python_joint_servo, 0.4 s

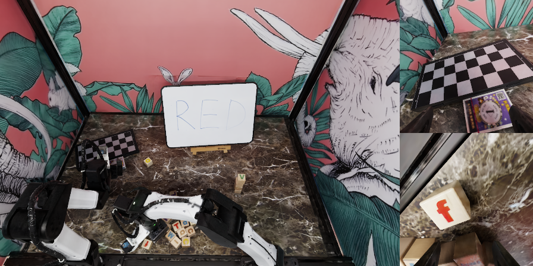R joints 74 129 102 -63 0 -64, 119 106 33, 0 -2 -100, 67 74 -1, 58. L joints 0 92 22 45 -20 7, 380 351 85, 87 31 -40, 23 -95 -23, 93. Camera -120 -50 893, 64 -1 -77, 1 -100 2
right.servo_j([1.300, 2.247, 1.777, -1.106, 0.004, -1.118])
right.gripper.move(0.058)
left.servo_j([-0.006, 1.600, 0.381, 0.790, -0.342, 0.119])
left.gripper.move(0.093)

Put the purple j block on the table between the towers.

right.servo_j([1.277, 2.251, 1.780, -1.102, 0.006, -1.354])
right.gripper.move(0.059)
